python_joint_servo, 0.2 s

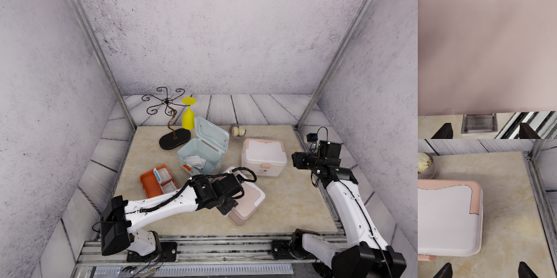R joints -10 62 57 -35 -5 -4, 329 -351 245, 76 -5 -65, -7 -100 0, 61. L joints -67 83 70 -51 -6 -15, 158 -7 180, 28 -34 -90, -77 -64 1, 58. Camera -121 75 900, 65 -2 -76, -2 -100 1
right.servo_j([-0.180, 1.088, 0.988, -0.616, -0.083, -0.072])
right.gripper.move(0.061)
left.servo_j([-1.162, 1.452, 1.219, -0.893, -0.112, -0.264])
left.gripper.move(0.058)

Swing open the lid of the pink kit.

right.gripper.move(0.062)
left.servo_j([-1.155, 1.468, 1.238, -0.970, -0.106, -0.269])
